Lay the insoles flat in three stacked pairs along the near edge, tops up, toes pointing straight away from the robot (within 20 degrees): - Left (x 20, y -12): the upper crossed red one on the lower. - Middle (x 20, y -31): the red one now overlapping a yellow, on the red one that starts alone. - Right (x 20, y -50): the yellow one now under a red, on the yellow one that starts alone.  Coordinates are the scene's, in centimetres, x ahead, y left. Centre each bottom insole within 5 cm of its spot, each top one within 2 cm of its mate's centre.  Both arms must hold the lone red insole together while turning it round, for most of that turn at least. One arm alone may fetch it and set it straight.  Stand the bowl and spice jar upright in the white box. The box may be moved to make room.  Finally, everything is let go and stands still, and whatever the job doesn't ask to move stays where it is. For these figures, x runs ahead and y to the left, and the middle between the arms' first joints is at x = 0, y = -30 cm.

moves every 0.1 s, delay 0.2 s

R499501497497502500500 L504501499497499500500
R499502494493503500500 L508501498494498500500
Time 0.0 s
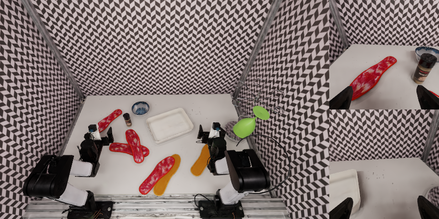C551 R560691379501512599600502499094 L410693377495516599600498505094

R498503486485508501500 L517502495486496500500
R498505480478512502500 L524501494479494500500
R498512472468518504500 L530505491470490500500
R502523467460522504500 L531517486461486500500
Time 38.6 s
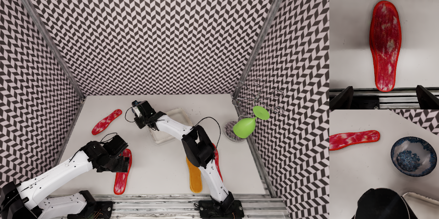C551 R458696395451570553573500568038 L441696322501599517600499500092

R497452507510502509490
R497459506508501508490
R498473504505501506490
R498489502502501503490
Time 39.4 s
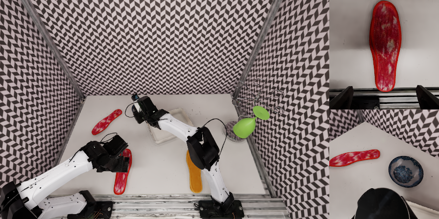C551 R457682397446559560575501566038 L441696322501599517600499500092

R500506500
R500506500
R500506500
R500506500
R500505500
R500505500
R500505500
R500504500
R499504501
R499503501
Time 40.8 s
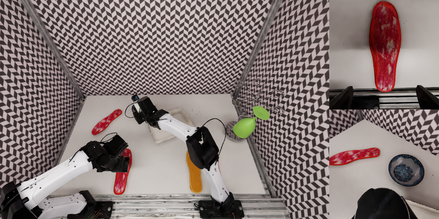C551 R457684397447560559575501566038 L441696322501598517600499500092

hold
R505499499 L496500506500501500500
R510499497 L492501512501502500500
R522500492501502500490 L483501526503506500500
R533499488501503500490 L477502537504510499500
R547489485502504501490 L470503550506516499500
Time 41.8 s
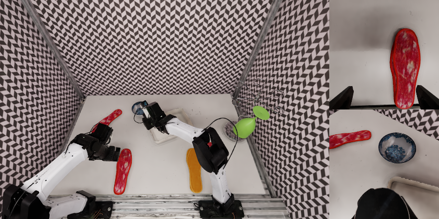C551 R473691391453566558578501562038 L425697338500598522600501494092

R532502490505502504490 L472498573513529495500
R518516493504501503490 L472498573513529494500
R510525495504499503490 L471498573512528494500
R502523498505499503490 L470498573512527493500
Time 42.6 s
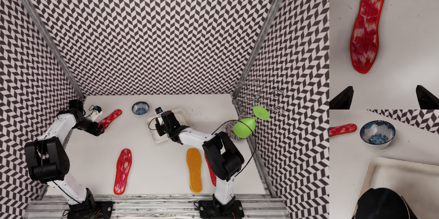C551 R488700388455562565583501556038 L398699382515593534590501456092

R500506500503498502490 L494501525504515493500
R500504499502498501490 L502502509502510493500
R501505497 L505502503500507494500
R501506496501498500529 L506503500500504494500
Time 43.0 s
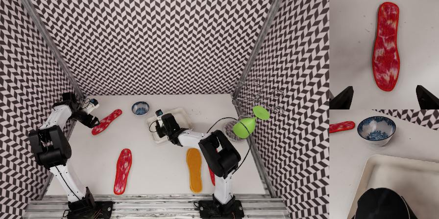C551 R488703388455560566583501556038 L391699395522590538583503444092

R501506496501498500529 L505503501500503494500
R502507495500498500520 L505503502500502494500
R504512493498498498500 L504503502500502494500
R504513492497498498500 L503503501500501495500
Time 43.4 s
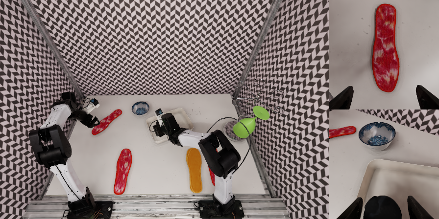C551 R487702389454557568583501556065 L391698395524590537580503441092

R503511493497499498500 L502502500500501497500
R502507496
R501504498
R501497497
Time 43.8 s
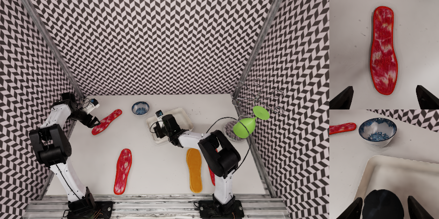C551 R488704388453559566582501557065 L392699395529589537580499440092

R502491497
R505477494
R506461493
R516445490501503500500
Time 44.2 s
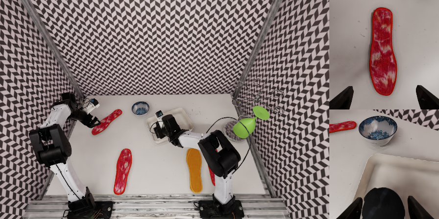C551 R488705387454560565582501557065 L392699395529588537579499439092

R524437489501505501500
R542447485499511499508
R557462481496516498508
R571479476493521496511
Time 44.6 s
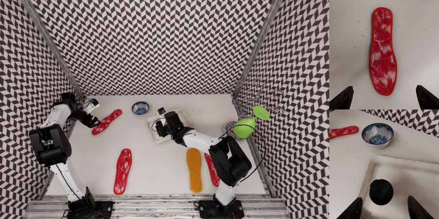C551 R493692384455560566583501556067 L392699395529588537579499439092

R582495471490524495507
R587501470489526495510
R587500470489526496507
R579498471490524497509
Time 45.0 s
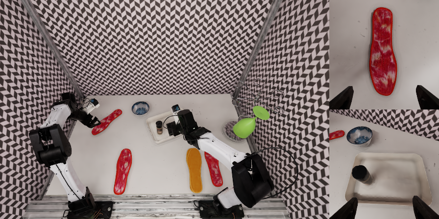C551 R513683378468563571591501541081 L392699395529588537579499439092

R570498472490522498505
R552502477491517498500
R538504480492513498500
R521505485494508499500
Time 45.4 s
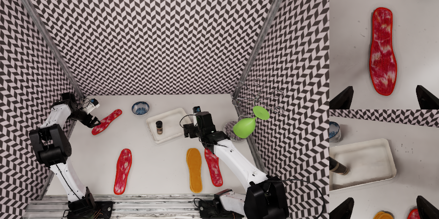C551 R537681372485568572598501519091 L392699395529588537579499439092

R512503489496505499500
R507500492498504499500
R506499494499503500500
R506498495500503500500
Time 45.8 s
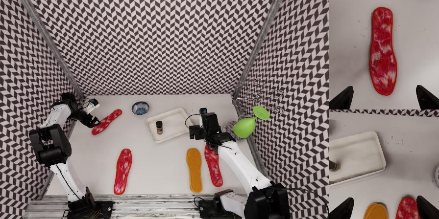C551 R543682369490572569599501513091 L392699395529588537579499439092

R505497495500503500500
R504497496
R503498498
hold
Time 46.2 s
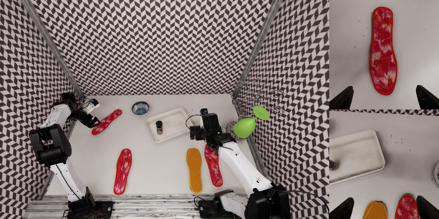C551 R544682368491572569599501512091 L392699395529588537580499439092

hold
hold
hold
hold
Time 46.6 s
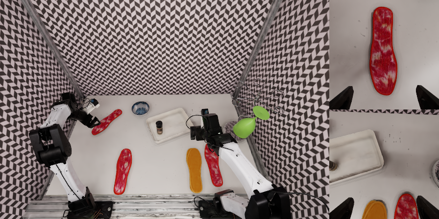C551 R545682367492573568599501510091 L392699395529588537580499439092

L500507501
L500514502
L500531503
L501546503
L501551504
L500547506
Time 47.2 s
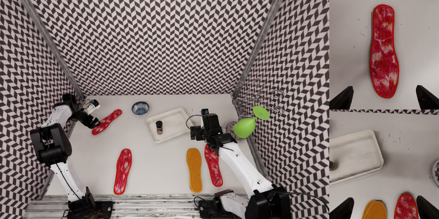C551 R545682367493573568599501510091 L392704396529589536580499439092

L499533508503499501500
L498524507504499501500
L499516506504499501500
L500512504
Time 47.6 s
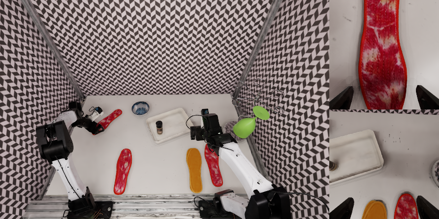C551 R545682367493573568599501510091 L392719396529589534580497440092

L500508502
L501505501
L501504500
L502505499
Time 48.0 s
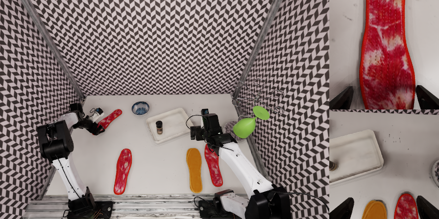C551 R545682367493573568599501510091 L391721397528588537580500439092

L502505498499499499494
L502505497499499499493
L502504497499499499488
L502503498499499499492
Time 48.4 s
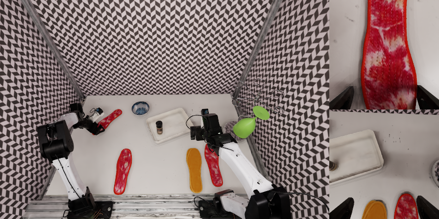C551 R545682367493573568599501510091 L391722397528588538580500440089

L501503498499500500488
L501503497498500500492
L501503497498500500481
L501503497498500500482
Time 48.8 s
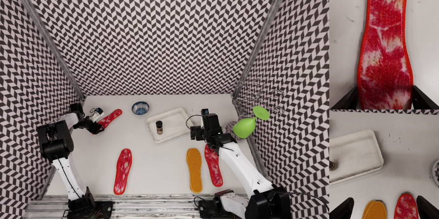C551 R545682367493573568599501510091 L391722398529588538580500440075

L501498496498500500483
L501493497498500500484
L501480497498500500484
L500467498
L500450499
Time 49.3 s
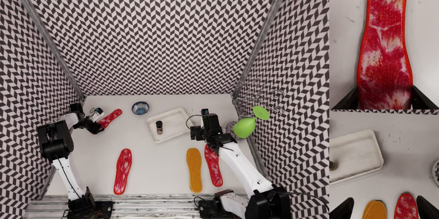C551 R545682367493573568599501510091 L391722398529588538580500440073

L500434502
L504425501505501501490
L508422496506501501490
L521432483505501501490
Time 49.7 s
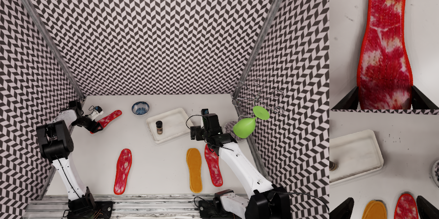C551 R545682367493573568599501510091 L391715396529590533580495441073

L530442473504500500490
L542456459503500500490
L548466451503499500490
L546472454504499500490
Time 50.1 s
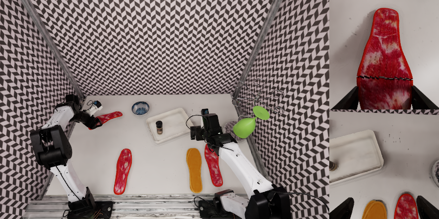C551 R545682367493573568599501510091 L398700391529589534580498440073

L540473463505498500490
L527475480507497500490
L517478489507497500490
L507482498507497500490
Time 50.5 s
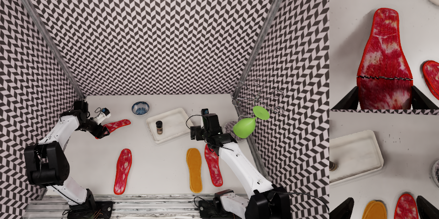C551 R545682367493572569599501510091 L414696373530590531578495438073

L502484503507497500490
L500483506507498500490
L500483506507499500490
L501482506507500500490
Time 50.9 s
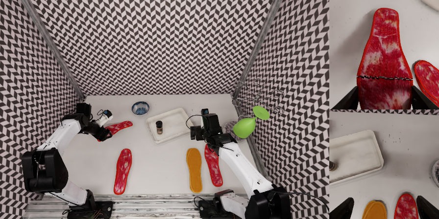C551 R545682367493572569599501510091 L417695370529591531580495440073

L501482506507500500490
L501484506506500500490
L500488505505500500490
L500493504
